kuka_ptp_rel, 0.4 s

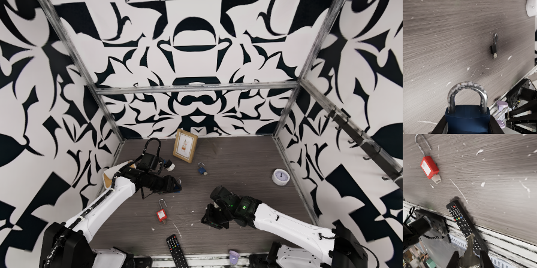R joints 52 71 48 -36 -21 68, 139 -27 140, 2 60 -80, -16 -79 -59, 21. L joints -20 83 65 -48 35 -17, 266 104 180, 9 -65 -75, -20 -75 63, 37. Camera -62 -17 877, 70 0 -72, -2 -100 -2

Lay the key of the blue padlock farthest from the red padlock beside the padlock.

R: PTP_REL {A1 8.35, A2 11.96, A3 8.91, A4 -10.10, A5 9.62, A6 8.75}
R: GRIP(13.9)
L: PTP_REL {A1 -5.25, A2 -1.83, A3 -0.32, A4 -6.21, A5 -14.64, A6 1.87}
L: GRIP(0.0)
